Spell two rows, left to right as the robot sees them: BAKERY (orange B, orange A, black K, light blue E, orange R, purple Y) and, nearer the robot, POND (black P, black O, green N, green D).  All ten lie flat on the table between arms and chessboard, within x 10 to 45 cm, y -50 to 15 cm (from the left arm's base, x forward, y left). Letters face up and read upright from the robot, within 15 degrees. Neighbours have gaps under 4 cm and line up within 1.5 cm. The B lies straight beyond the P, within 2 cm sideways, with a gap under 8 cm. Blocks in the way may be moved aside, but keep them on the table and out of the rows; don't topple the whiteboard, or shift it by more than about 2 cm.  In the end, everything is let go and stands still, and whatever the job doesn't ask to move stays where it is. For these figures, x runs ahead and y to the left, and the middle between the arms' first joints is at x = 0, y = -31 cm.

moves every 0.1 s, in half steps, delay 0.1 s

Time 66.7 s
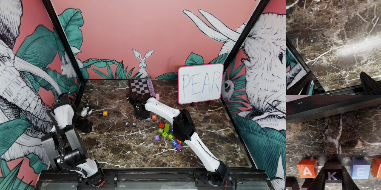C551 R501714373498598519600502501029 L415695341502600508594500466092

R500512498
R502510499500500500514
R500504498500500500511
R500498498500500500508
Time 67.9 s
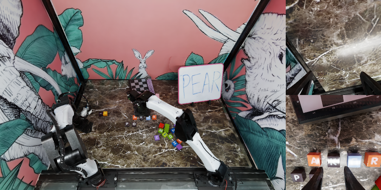C551 R502705373496598521600504502040 L415695341502600508594500466092

R620454474485448484500
R645480463482436481500
R644486465482428487500
R634486467487420495500
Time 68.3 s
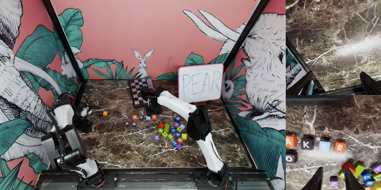C551 R523699368503599511597495522040 L415695341502600508594500466092

R624486471490416500500
R620504472489416503500
R618524471489416503500
R599540475489424503500
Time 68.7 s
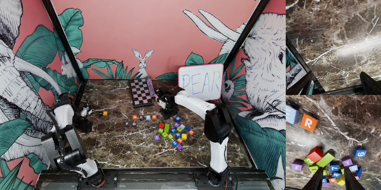C551 R547699363504600503584494554040 L415695341502600508594500466092

R579546478492432506500
R542538490498448510500
R518532494500464510500
R498518501503476511500
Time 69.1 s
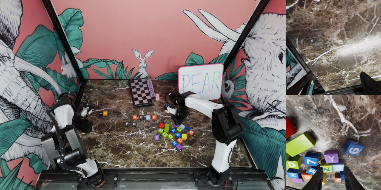C551 R562707359506600497567498574040 L415695341502600508594500466092

R492512500504484509500
R492506498502490509500
R493502494500494508500
R494500492499496506500
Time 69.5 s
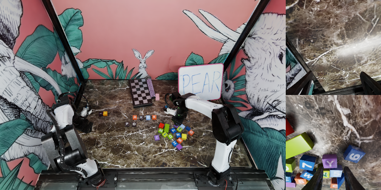C551 R561710360504600499562498579040 L415695341502600508594500466092

R496500491499496506500
R497500489497496505500
R497500489497496505500
R498498491497498505500
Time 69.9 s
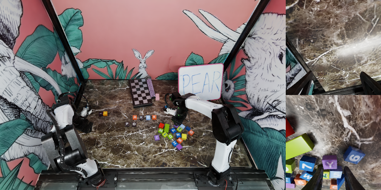C551 R561710360504600499561498579040 L415695341502600508594500466092

R499496494
R499496498
R499496498
hold
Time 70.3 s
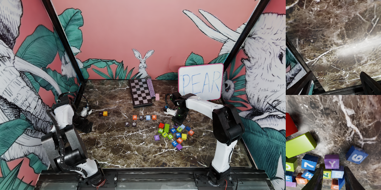C551 R561710359501600498560500580040 L415695341502600508594500466092

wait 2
R502506499
R505512497
R504522499
R503528503
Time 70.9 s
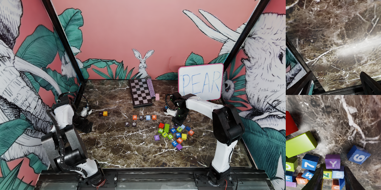C551 R561711358502600498560501580040 L415695341502600508594500466092

R500534508
R498542508
R498536508
R499530506
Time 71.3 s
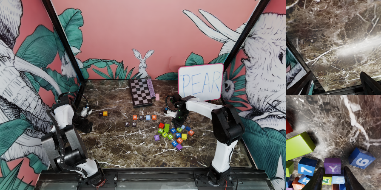C551 R561714358501600499560500580040 L415695341502600508594500466092

R499524506
R501524502
R502524500
R502516499497500497481
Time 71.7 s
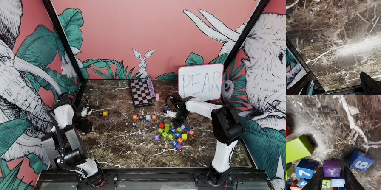C551 R561714359500600500560499580040 L415695341502600508594500466092

R502506499497500497481
R502492500499500498488
R502488500499500498490
R502470500499500498491
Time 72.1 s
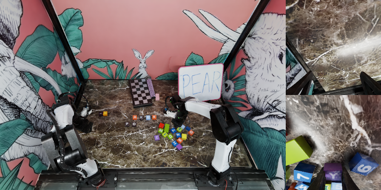C551 R561716359501600499560500580029 L415695341502600508594500466092

R501452502500500498491
R499426504
R501408502
R500400502502502500490
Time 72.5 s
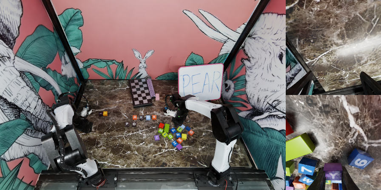C551 R561711359502600498560501580029 L415695341502600508594500466092

R498404500502506500490
R482434506500526498490
R465460510499544498490
R440484527499572498490
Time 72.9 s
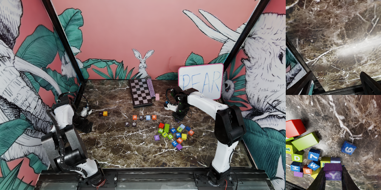C551 R559700362500600500564500577029 L415695341502600508594500466092

R417508535494590499490
R410534538494604499490
R412546540494610499490
R426550531497600497490
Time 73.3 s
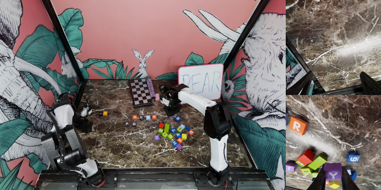C551 R547702369500600500589500547029 L415695341502600508594500466092

R435550529499590498490
R457544516499564498490
R472538512500546498490
R484528506502528499490
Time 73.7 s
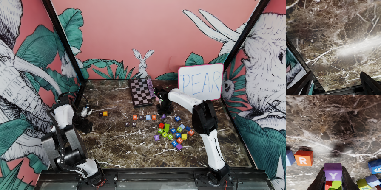C551 R538711373501600497600499510029 L415695341502600508594500466092

R486520507504516499490
R489514503504508499490
R492514500
R493512496
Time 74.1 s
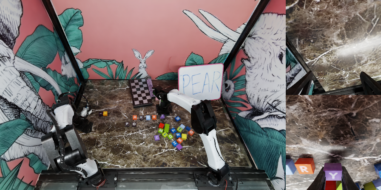C551 R537713375500600498600500502029 L415695341502600508594500466092

R492510498
R493510496
R495510497
R495508497
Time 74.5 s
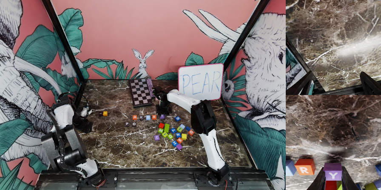C551 R537713374500600498600500501029 L415695341502600508594500466092

R500506498
R504504501
R505500503
R503500503
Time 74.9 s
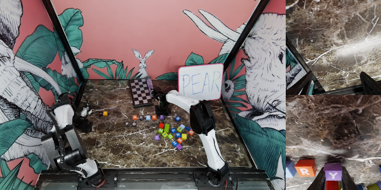C551 R536714374501600498600499501029 L415695341502600508594500466092

hold
hold
hold
hold
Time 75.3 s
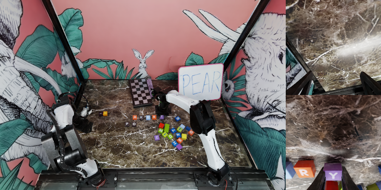C551 R536714374501600499600499501029 L415695341502600508594500466092

R498502500
R494504499
R494504499
R496504499
R496502501
R496502501
R496502501500500502514
